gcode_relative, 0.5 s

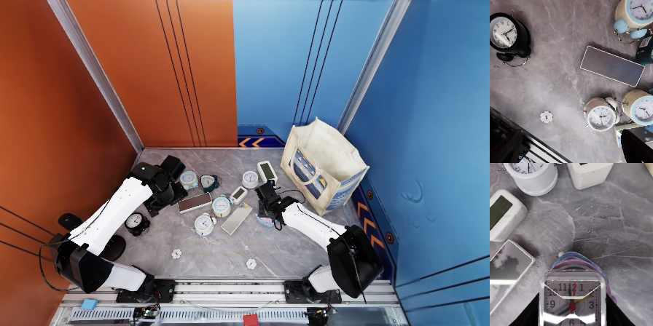R 300 -160 99, 50 2 -86, 1 -100 -2, 57. L 259 231 211, 20 17 -97, 64 -77 0, 94. Camera -120 -59 901, 65 0 -76, 0 -100 0

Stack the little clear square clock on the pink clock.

T1 G91 G1 X-0.3 Y-0.9 Z-0.2 A0.0 B0.3 C0.2 S79.2
T2 G91 G1 X0.0 Y0.0 Z0.0 A0.0 B0.0 C0.0 S94.0
